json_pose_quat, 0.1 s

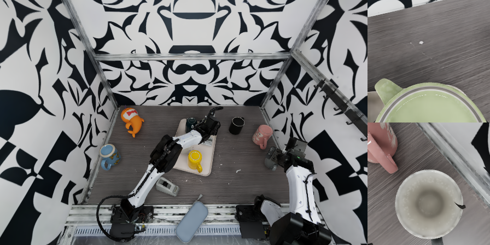R 222 -436 155, 47 -35 -81, -60 -80 0, 93. L 503 -120 74, 77 -30 -57, -36 -93 0, 77. Camera -126 63 885, 63 -1 -78, -1 -100 1
{"right": {"position": [0.222, -0.436, 0.155], "rotation": [0.096, 0.903, -0.302, 0.290], "gripper": 0.093}, "left": {"position": [0.503, -0.120, 0.074], "rotation": [0.086, 0.871, -0.160, 0.457], "gripper": 0.077}}

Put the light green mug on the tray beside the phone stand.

{"right": {"position": [0.225, -0.438, 0.147], "rotation": [0.095, 0.904, -0.301, 0.290], "gripper": 0.094}, "left": {"position": [0.502, -0.119, 0.075], "rotation": [0.084, 0.870, -0.161, 0.458], "gripper": 0.091}}
